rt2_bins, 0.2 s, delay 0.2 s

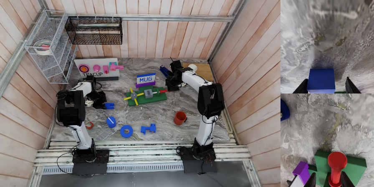R 426 -174 69, 25 22 -94, -94 -16 -28, 38. L 323 256 27, 3 -34 -94, 100 3 2, 53. Camera -180 50 950, 54 -3 -84, -3 -100 2

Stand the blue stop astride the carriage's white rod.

0 127 127 127 128 128 127 149 128 128 127 128 128 127 109
